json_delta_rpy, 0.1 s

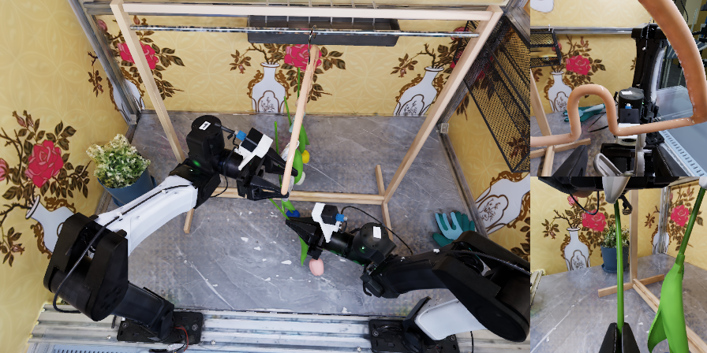R 213 -7 180, 39 92 4, 92 -39 -2, 4. L 232 10 319, -34 -94 0, -94 34 1, 51. Camera -110 37 836, 57 3 -82, 4 -100 -1

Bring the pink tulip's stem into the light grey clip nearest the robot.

{"right": {"position": {"x": -0.3, "y": 0.2, "z": 0.3}, "grip": 0.00}, "left": {"position": {"x": -0.6, "y": 0.3, "z": -1.4}, "rotation": {"roll": 0.2, "pitch": 0.3, "yaw": 0.0}, "grip": 0.54}}
